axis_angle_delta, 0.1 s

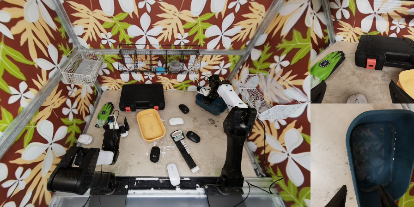R 528 -343 112, 29 -15 -94, 62 -73 31, 51. L 349 304 133, 98 11 -15, 12 -99 6, 95. Camera -46 63 795, 63 0 -78, 0 -100 0

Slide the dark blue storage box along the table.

right position: -0.7 -0.2 -0.9; rotation: 0.00 0.94 0.35 7.3; gripper: 5.0
